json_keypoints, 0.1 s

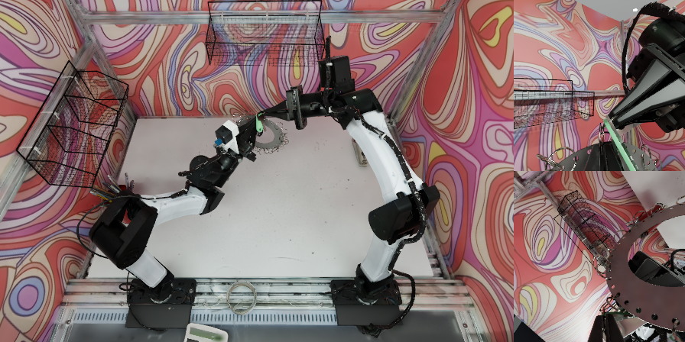R 355 -16 413, 14 94 -32, -61 -18 -78, 2. L 347 18 383, 64 -59 49, -66 -75 -5, 2. Camera -184 -1 937, 56 2 -83, 1 -100 -2
{"right": {"points": [338.6, -128.7, 451.1, 361.6, -14.2, 421.3, 348.4, -18.0, 404.4]}, "left": {"points": [270.7, 89.2, 324.3, 340.0, 9.6, 382.5, 354.7, 26.3, 383.6]}}

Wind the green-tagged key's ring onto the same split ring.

{"right": {"points": [345.6, -132.9, 446.7, 359.8, -16.6, 419.0, 345.7, -19.9, 405.3]}, "left": {"points": [269.3, 88.5, 323.8, 337.8, 8.7, 382.6, 351.2, 23.5, 383.6]}}
